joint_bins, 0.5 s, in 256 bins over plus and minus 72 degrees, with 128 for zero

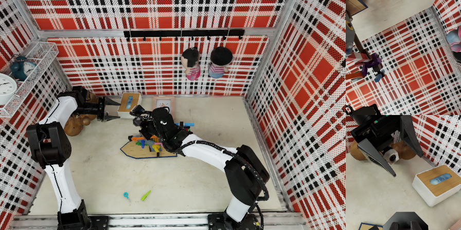R joints 47 96 68 10 -5 -12, 355 83 257, 60 74 -30, 80 -58 17, 12. L joints 7 122 107 -68 72 -70, 448 197 219, 15 -94 -31, 90 0 44, 58. Camera -133 -64 879, 64 0 -77, -1 -100 -1

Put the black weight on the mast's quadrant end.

127 136 136 131 130 129 0 128 128 128 128 128 128 159
